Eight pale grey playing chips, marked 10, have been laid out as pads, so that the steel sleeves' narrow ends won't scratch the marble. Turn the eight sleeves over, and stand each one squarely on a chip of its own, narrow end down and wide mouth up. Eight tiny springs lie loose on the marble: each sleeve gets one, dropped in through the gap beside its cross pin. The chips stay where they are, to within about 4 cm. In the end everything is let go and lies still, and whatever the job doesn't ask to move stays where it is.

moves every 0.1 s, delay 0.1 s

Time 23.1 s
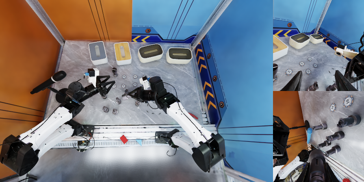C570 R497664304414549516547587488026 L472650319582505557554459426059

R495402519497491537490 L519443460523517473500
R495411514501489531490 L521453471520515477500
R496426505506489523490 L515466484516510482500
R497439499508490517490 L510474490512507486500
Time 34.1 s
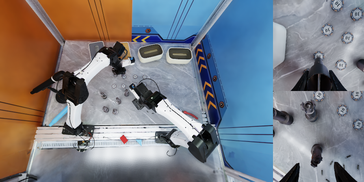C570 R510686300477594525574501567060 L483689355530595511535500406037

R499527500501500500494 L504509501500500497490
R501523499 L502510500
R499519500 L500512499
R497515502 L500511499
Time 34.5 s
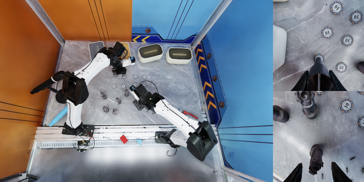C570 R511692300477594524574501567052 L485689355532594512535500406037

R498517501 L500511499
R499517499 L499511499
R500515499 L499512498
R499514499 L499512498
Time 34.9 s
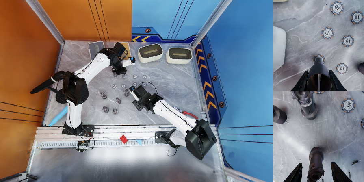C570 R511696301477594525574500567052 L485690355533594512534500406037

R500514499 L499511498
R500514499 L499511499
R500511498 L498510498
R500508498 L498509498
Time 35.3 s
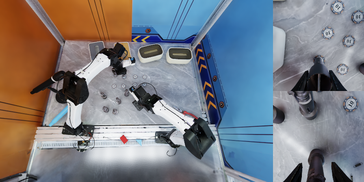C570 R510698301477594525574500567052 L485691356533594512534500406037

R501506498 L498508498
R501506497 L498507498
R501506497 L498507498
R501505497 L499506498
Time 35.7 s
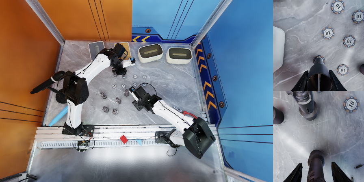C570 R510699301476594525574500568052 L485692355532594512534500406037

R500503499 L499504499
hold
hold
hold
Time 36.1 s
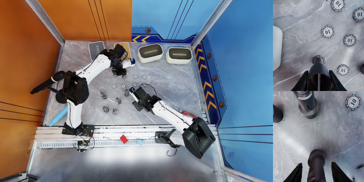C570 R510700300476594526574500568052 L485694355532594511534499406037

hold
hold
R501500499499500500460 L500500499500500500524
R501500499499500500460 L500500499500500500524
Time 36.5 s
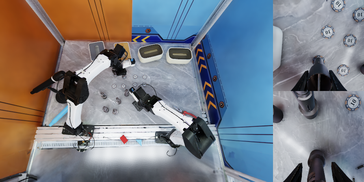C570 R510700301476594526574500568043 L485694355532594511534499406039

R501500499499500500478 L499500499500500500518
R501500500500500499489 L497501498
R501500500500500499489 L497501497
R501500500500500499489 L497501497
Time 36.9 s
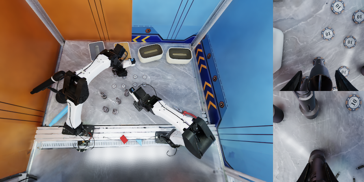C570 R510700300476594525573500568024 L486693356534593512534499406060

R501496499499502503490 L497495498
R501493499498505506490 L497488498
R500482499496511515490 L497472495503496496500
R498472499495516523490 L497455493507493490500
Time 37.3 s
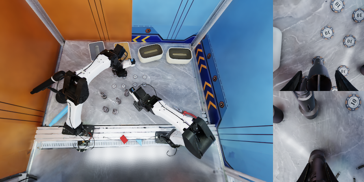C570 R510700300476594525575502566024 L485694355533594510534498406060

R494461501494519531490 L495442485512489481500
R486451505494520537490 L497434482517486473500
R480446508494520541490 L498436480519485467500
R477444510493519543490 L501439483519484463500
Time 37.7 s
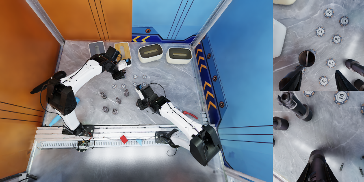C570 R513694300461589524585524547024 L481681345544587521543500410060

R475441511492516544490 L503442484518486460500
R474437512492514545490 L502441484517488458500
R473432513491512546490 L501438482516490456500
R472428513491510547490 L500435480516492455500
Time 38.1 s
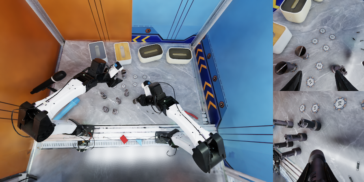C570 R510684302439576524579557522024 L479671333565565539555495417060

R472423513490506548490 L499433476515496454500
R473419512490503548490 L498431473515498454500
R473413512489498548490 L497430471514502454500
R474409511489495547490 L496428468514504455500
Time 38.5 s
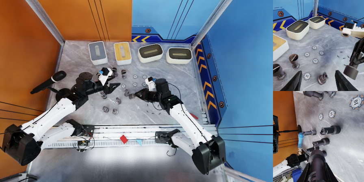C570 R505671306419554524555584497024 L477659322582530549555481419060

R475404510488489544490 L497427465513508456500
R476399511488485542490 L498427462513510457500
R479400509497486532490 L506435469513511462500
R484407504505488522490 L513443475512511467500
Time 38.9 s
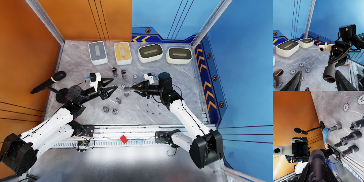C570 R499656311405527516522594473024 L477646312589493545541469414060

R489424498510490514490 L513455486510508474500
R493441496511492510490 L508466494509504480500
R496459495510494507490 L500473498507500485500
R497468495510495506490 L496475499507498489500
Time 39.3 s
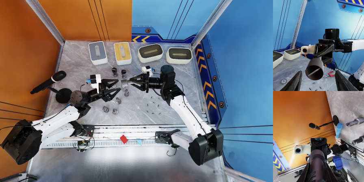C570 R497641314402516512512595471024 L483639308590474534525467409060

R498470496511495505490 L495480500506497492500
R498469496511495505490 L496486501504497494500
R498469496512495505490 L497489502503497496500
R498469495512495505490 L498491503502497496500
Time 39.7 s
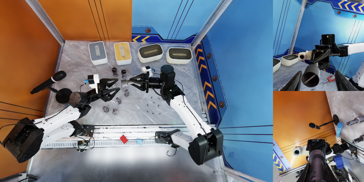C570 R496641314402516511512595470024 L482635307589467532523470407060

R498472496511496505490 L498494503501497497500
R499479496509497504490 L499496503
R500486497507498502490 L499498502
R500491498504500501490
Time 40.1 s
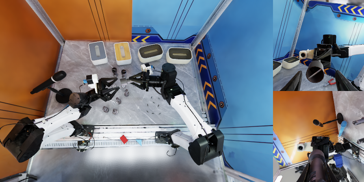C570 R496636313401512508510597477024 L482633307587464534524470408060

R501494499503500501490
R501497499
hold
hold
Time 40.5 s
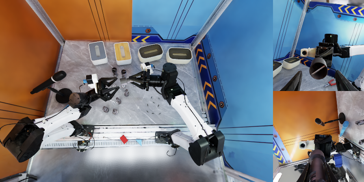C570 R496633313401510507508598480024 L482633308587464535524470408060

R501503501
R500503501
R500503501
R500503501
R501503501
R500503501
R500503500
R500503500 L507499502500501500494
R500503501 L512499503500501500494
R500503501 L514498504
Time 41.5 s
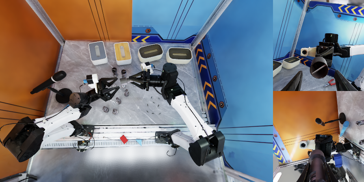C570 R496633313401510508508598481024 L483634308587465534524470408056

R500503501 L509495503
R500503501 L506493504502498498500
R500503501 L506493504502497498500
R500503501 L507493505503497499500
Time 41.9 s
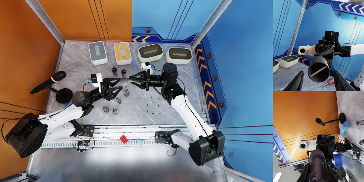C570 R496633313401510508508598481024 L487635308588466533522468408054

R500502500 L507493505503497499500
L507493505503497499500
L505495504502497499500
L503496504502498499500
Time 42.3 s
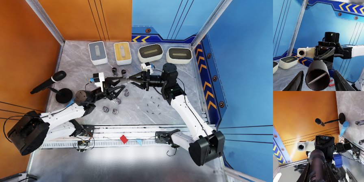C570 R496633313401510508508598480024 L489634309588466533523468408054

L500496504503498499500
L500496503503498499500
L499494502503498499500
L498493502503498499500
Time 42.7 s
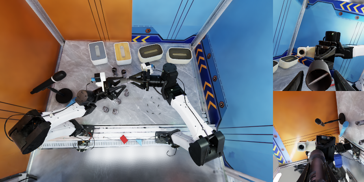C570 R496633313401510508508598480024 L490635309588466534523467408054

L499494502503498499500
L499496501
L499497500
hold
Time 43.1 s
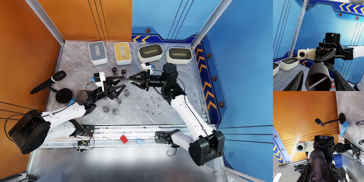C570 R496633313401510508508598480024 L490633310587465534524469408054

hold
hold
L500499500500500500469
L500499500500500500470
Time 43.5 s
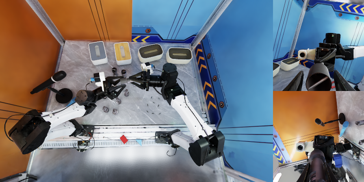C570 R496633313401510508508598480024 L490633310587465535524470408048

L500499500500500500484
L500499499500500500488
L500500499500500500488
L500500499500500500488
L500499500
hold
L500500500
L500500500
R501500500500500500539 L499500500
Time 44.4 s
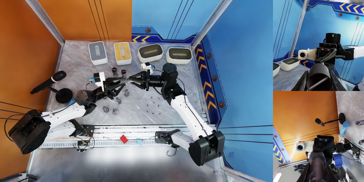C570 R496633313401510508508598480024 L490633310587465535525470408037

R501500500500501500539
R501501500500500500526 L498498499
R500503501 L496492497503500497490
R501505502 L495490496504500496490
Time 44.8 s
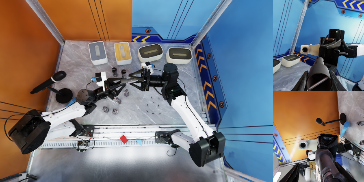C570 R496632312401509508508598482062 L490636311588469536526467409037

R501505501 L495490496504500496490
R505505501 L491490495504501496490
R509504500 L487490494504501496490
R527502498498500498500 L473496492504501496490
R542501494499500497500 L458502492503501496490
R533515474504500490500 L462514500500497505490
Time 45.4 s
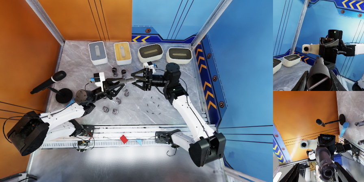C570 R501633314401510510508598481062 L486637311588469537527468409037

R515529453510499483500 L473521505498495513490
R489543440514495475500 L490526509495495522490
R478558441515495469500 L498539516492493529490
R473565455515495465500 L505547522489493534490
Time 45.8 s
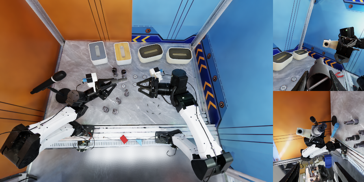C570 R505636301403521511521598496062 L477642312588481544537469412037

R475568466516496462500 L507547526489493536490
R476563478518496462500 L506545527490493537490
R477559485520495462500 L506544526491495538490
R476555496520493463500 L507546524491497539490
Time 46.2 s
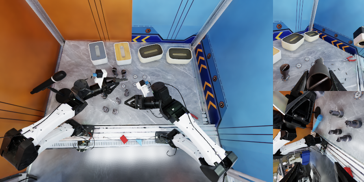C570 R493652285413549506549585518062 L479654320585517550553474419037

R474547503522491465500 L506547521491500538490
R474538509523488467500 L506545519491502538490
R474534509524485468500 L504542518491504537490
R476534510523483469500 L504540517490506536490
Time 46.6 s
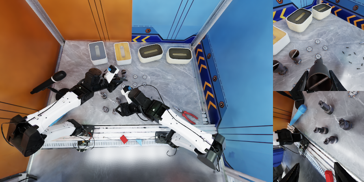C570 R482666282432573507568560542062 L482667328570554547562487423037

R478535509522481469500 L503539515489508535490
R482537507520480469500 L501541511488510533490
R485537506519479469500 L500542507486511533490
R494534505517481472500 L497539500486511529490
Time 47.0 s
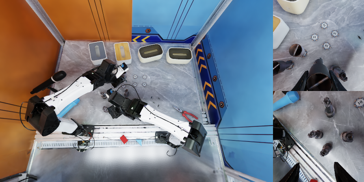C570 R471676283450586512568530566062 L484678335549580534559499419037

R502532504515483475500 L495535496487510525490
R509525503511487480500 L492527491489508518490
R509518503508490484500 L493520491491506513490
R508511502505494489500 L495513492493503508490
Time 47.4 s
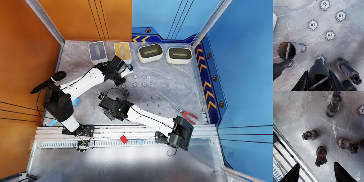C570 R468684283465592517560508580062 L484687336532592521551502414037

R506507502503497492500 L498508494495502505490
R506506500502499494500 L499505495496501502490
R505506500501499494500 L500505496497501501490
R505506499500499494500 L501505496497500501490
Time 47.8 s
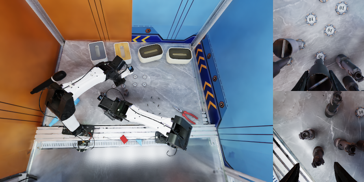C570 R469685284467593519557503582062 L483688335528594519550503413037

R505506499500500495500 L501506497497500501490
R504505499500500495500 L501505497497500501490
R504504499499500497500 L501504498
R502502499 L501502498
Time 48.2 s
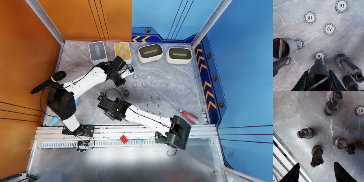C570 R470686284471594519556501583062 L483689335527595517549502413037

L501499499
L502499499
hold
hold
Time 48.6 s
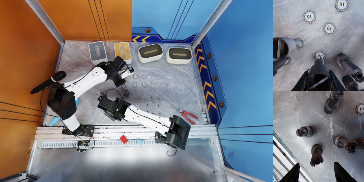C570 R470686284472594519556500583062 L483689334526595516549501413037

hold
hold
hold
hold
R499511500500500500490 L501503501501500498490
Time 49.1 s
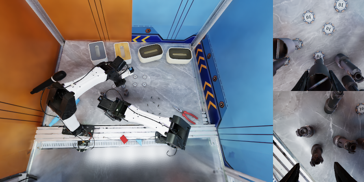C570 R470686284472594519556500583062 L483689334527595516549501413037

R499520500500500500490 L502506501502500497490
R499526500500500500494 L503508502502500496490
R501525500 L501509500502500497490
R501522500 L500508500
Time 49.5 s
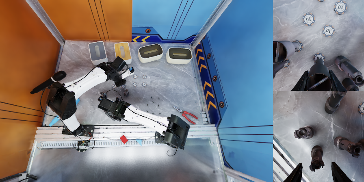C570 R470690284472594519556500583052 L484691335529594517549501413037

R500518500 L500506500
R501518500 L500506500
R501518499 L499506500
R501517499 L499507499
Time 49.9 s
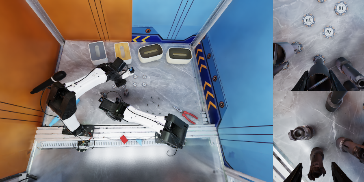C570 R470694284472594519556500583052 L484692335530594518549501413037

R502516499 L498508498
R502516499 L498509498
R503516499 L498510497
R503514499 L498508498
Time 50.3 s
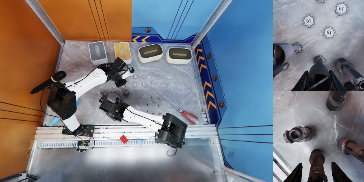C570 R469697284472594519556500583052 L484692335530593519549501413037

R503511499 L498507498
R503508498 L498507498
R503508498 L498507498
R504508498 L498507497
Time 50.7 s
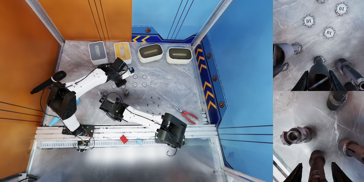C570 R469698284471594519556500583052 L485692335531593519549502413037

R504508498 L498506497
R504507498 L499504499
R502504499 L500500500
hold
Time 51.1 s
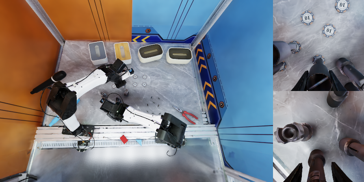C570 R470700284472594519556500583052 L484694335530594518549501413037

hold
hold
hold
hold
R500500500500500500460 L499500500500500500524
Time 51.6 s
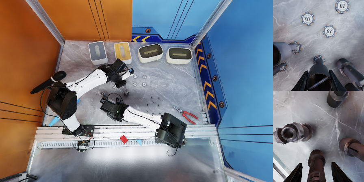C570 R470700284472594519556500583052 L484694335530594518549501413037

R500500500500500500460 L499500500500500500524
R500500500500500500478 L499500499500500500518
R501500500500500500488 L497501498
R501500500500500500488 L497501497
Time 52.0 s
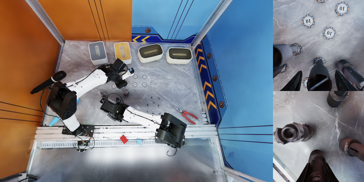C570 R470700284472594519556500583025 L485694336531593519549502413059

R501500500500500500488 L497501497
R501495499498503503490 L497496497500498498500
R501491499497505505490 L497491498501497495500
R506478498492512513490 L498476499505494487500
R511465496488518519490 L502462502510491479500
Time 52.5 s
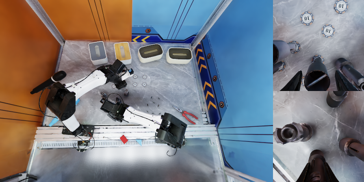C570 R470700284471594519558501582025 L484694334533593519550500413059

R517453494484523526490 L503451503512490472500
R515441496483525531490 L503445506514489468500
R512433498484525535490 L503444505513489465500
R509430499484524538490 L503445502513490464500
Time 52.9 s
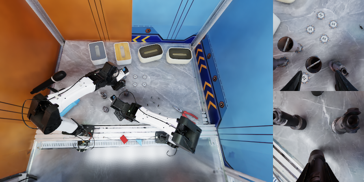C570 R480694282461591512573523564025 L483681330551580532557497418059

R509429499484523539490 L502444497512493463500
R511430498483521540490 L501441495513494462500
R512426501483519541490 L499440491513496462500
R513422503483517542490 L498439487513498461500
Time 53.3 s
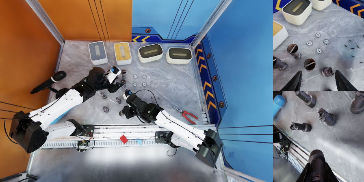C570 R489680282440579511577553536025 L481669326570556544561486422059

R512417511483514543490 L496439483513501461500
R510413517484511544490 L494440480513502461500
R505412529484507545490 L493439477513504461500
R502410537485503545490 L493437474514506461500
